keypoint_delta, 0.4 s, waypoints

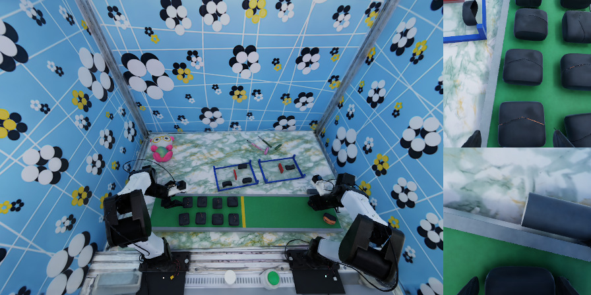R 446 840 346, -8 95 31, 98 1 22, 66. L -191 800 353, 70 71 5, 9 -1 -100, 63. Camera 893, -1 77 63, 100 1 0

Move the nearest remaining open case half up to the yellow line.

R500503502505500503496499502 L500487497500501505500501496
